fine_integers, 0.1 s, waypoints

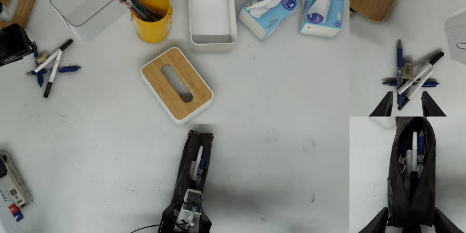R 125 -37 45, 68 -11 -72, -21 -98 -5, 59. L 502 361 82, 22 -19 -96, 30 -92 25, 37. Camera 153 6 868, 23 -2 -97, 0 -100 2
12516,-3750,4528,28664,-3260,11524,5872,50239,36101,8172,28596,4832,2799,3690

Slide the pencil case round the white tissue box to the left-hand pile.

10518,251,4528,28434,-2788,11252,5446,50239,36101,8372,28607,4726,2862,3616
